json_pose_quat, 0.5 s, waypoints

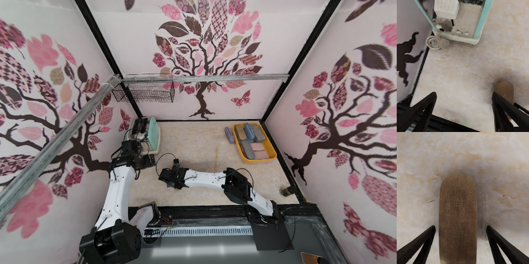R 202 191 32, 39 20 -90, 22 -97 -12, 91. L 247 373 160, 41 13 -90, 30 -95 0, 94. Camera -57 60 801, 64 -1 -77, -2 -100 -1
{"right": {"position": [0.202, 0.191, 0.032], "rotation": [0.081, -0.970, -0.096, -0.208], "gripper": 0.091}, "left": {"position": [0.247, 0.373, 0.160], "rotation": [0.035, -0.965, -0.148, -0.216], "gripper": 0.094}}

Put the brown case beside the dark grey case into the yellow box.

{"right": {"position": [0.200, 0.194, 0.027], "rotation": [0.081, -0.971, -0.101, -0.201], "gripper": 0.051}, "left": {"rotation": [0.031, -0.966, -0.142, -0.215]}}
